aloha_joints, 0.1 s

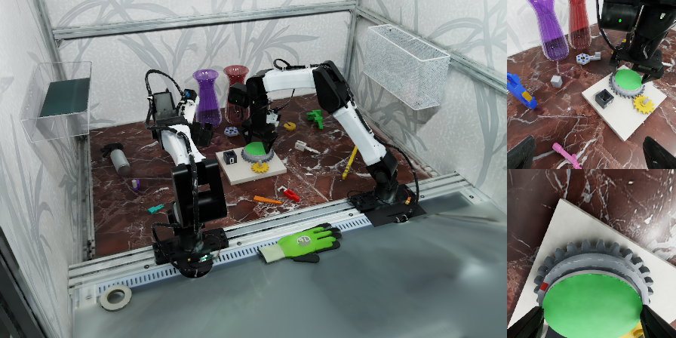R joints 41 133 115 -71 1 99, 346 -10 55, 1 0 -100, -85 -53 -1, 83. L joints 3 41 38 -32 35 22, 249 218 218, 69 -54 -48, -62 -79 1, 94. Camera -805 397 861, 76 -26 -60, -32 -95 0
[0.052, 0.723, 0.670, -0.560, 0.610, 0.377, 1.00, 0.715, 2.317, 2.011, -1.244, 0.013, 1.729, 0.88]

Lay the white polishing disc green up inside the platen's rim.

[0.052, 0.738, 0.685, -0.568, 0.605, 0.384, 0.96, 0.715, 2.317, 2.011, -1.244, 0.015, 1.729, 0.51]
